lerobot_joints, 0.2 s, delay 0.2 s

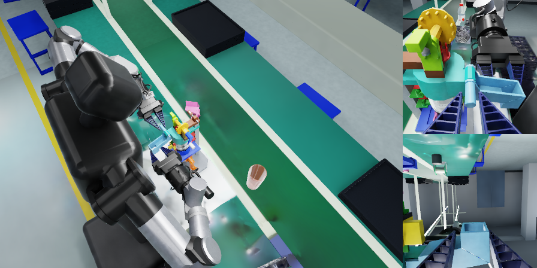R joints -23 -63 62 -119 -144 31 -23, 164 26 234, -7 96 -26, -100 -7 1, 43. L joints -16 89 -44 -127 -16 -34 24, 230 80 295, 6 -96 -28, -100 -7 3, 23. Camera 26 -536 1228, 29 45 -84, 83 -55 0
{"right_j1.pos": -23.1, "right_j2.pos": -62.6, "right_j3.pos": 61.7, "right_j4.pos": -118.7, "right_j5.pos": -144.0, "right_j6.pos": 30.5, "right_j7.pos": -23.4, "right_grip.pos": 41, "left_j1.pos": -15.9, "left_j2.pos": 89.0, "left_j3.pos": -44.3, "left_j4.pos": -126.5, "left_j5.pos": -16.0, "left_j6.pos": -34.1, "left_j7.pos": 24.1, "left_grip.pos": 22}

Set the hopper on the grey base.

{"right_j1.pos": -21.8, "right_j2.pos": -63.4, "right_j3.pos": 60.6, "right_j4.pos": -118.6, "right_j5.pos": -144.9, "right_j6.pos": 32.2, "right_j7.pos": -24.5, "right_grip.pos": 42, "left_j1.pos": -14.5, "left_j2.pos": 90.4, "left_j3.pos": -43.0, "left_j4.pos": -126.3, "left_j5.pos": -14.5, "left_j6.pos": -35.4, "left_j7.pos": 25.5, "left_grip.pos": 23}
